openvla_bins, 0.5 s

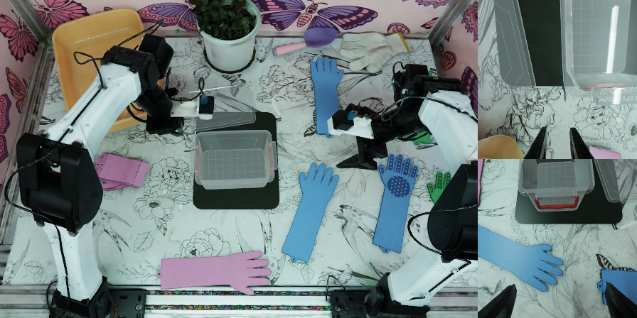R 228 -31 809, -65 30 70, -3 -93 37, 91. L -143 -73 855, 27 40 88, 2 91 -42, 25. Camera 864, 1 -38 -93

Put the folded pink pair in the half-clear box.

128 128 128 128 128 128 255 90 153 128 131 119 150 240
